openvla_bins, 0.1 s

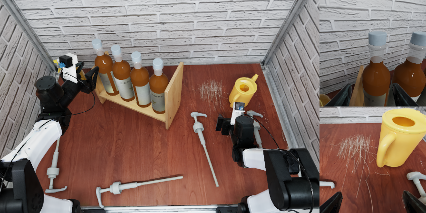R 310 47 917, 9 -50 86, 100 4 -8, 89. L -263 -144 782, 40 -77 51, 92 32 -23, 60. Camera 892, -3 -52 -86

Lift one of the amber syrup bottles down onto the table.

128 128 128 128 128 128 255 128 128 128 128 128 127 173
